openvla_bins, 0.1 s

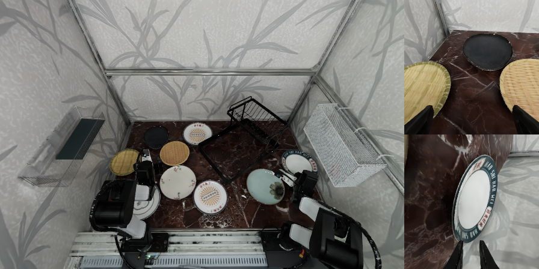R 502 221 890, 43 -20 88, 27 -90 -33, 19. L -291 144 937, -25 -44 86, 97 -15 21, 95. Camera 897, 0 -64 -77

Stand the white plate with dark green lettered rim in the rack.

128 131 133 126 125 129 106 128 128 128 128 128 128 255
